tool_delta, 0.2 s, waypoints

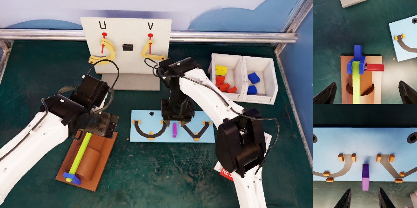R 92 795 361, 0 98 -20, 100 0 0, 40. L -158 725 328, 3 94 35, 97 6 -25, 97. Camera 859, 3 88 48, 100 -3 0

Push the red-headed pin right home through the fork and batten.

R499500502500500500501 L500500500500500500501
